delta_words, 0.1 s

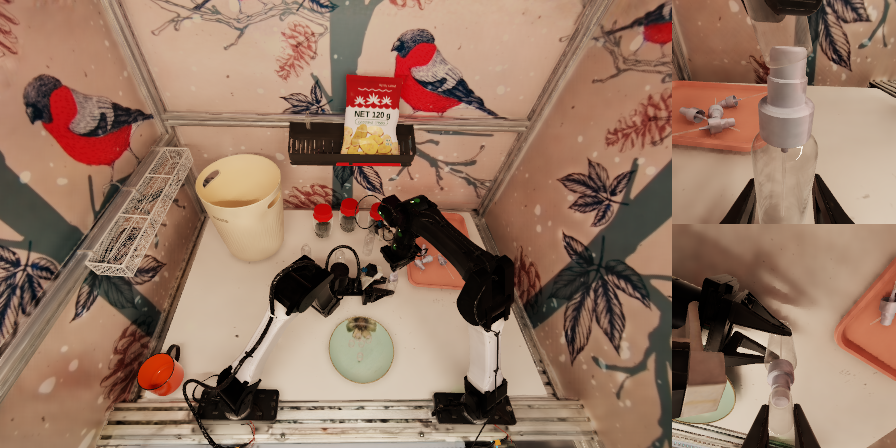R 202 756 492, 1 100 -2, 88 1 48, 16. L 196 866 488, 100 5 5, 5 0 -100, 35. Camera 916, 2 75 66, 100 -3 0

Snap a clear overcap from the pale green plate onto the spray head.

R up 1 near 1 tipaway 1 close 16 L left 1 down 3 near 1 tipaway 0 close 22
